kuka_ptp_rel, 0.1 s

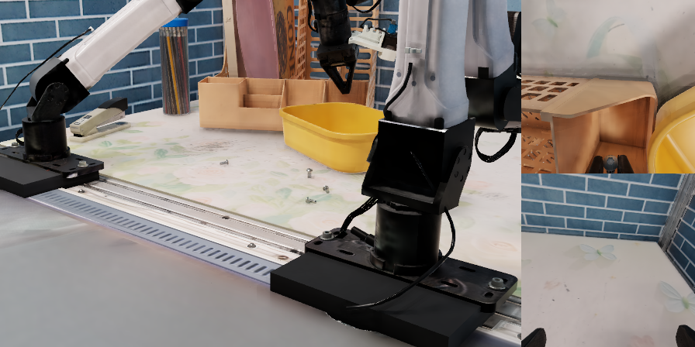R joints -2 88 13 65 4 -8, 367 -331 123, 98 -11 -19, -8 -99 15, 94. L joints -25 144 140 -69 -4 40, 503 81 93, 28 -6 -96, -87 -44 -23, 8. Camera -539 -562 296, 74 60 -30, 63 -78 0

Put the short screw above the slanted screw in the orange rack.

L: PTP_REL {A1 0.01, A2 0.53, A3 0.29, A4 0.21, A5 0.13, A6 -0.16}
L: GRIP(0.0)
